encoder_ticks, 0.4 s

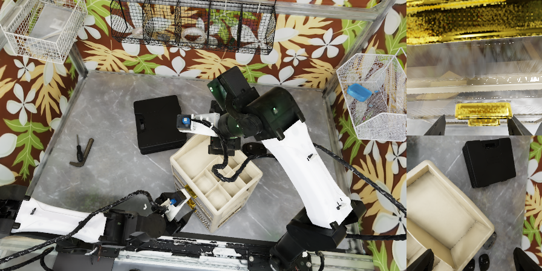R joints 45 96 127 -91 1 -53, 251 -57 345, 35 35 -87, 92 4 39, 80. L joints -85 66 20 15 -38 -15, 128 7 115, 66 -62 -42, -71 -70 -7, 66. Camera -91 -46 887, 52 2 -86, 9 -100 3
2557,3145,3495,1017,2058,1448,80,1083,2804,2277,2223,1619,1875,66

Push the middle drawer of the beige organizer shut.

2557,3139,3492,1031,2060,1449,80,1084,2796,2282,2271,1634,1877,66
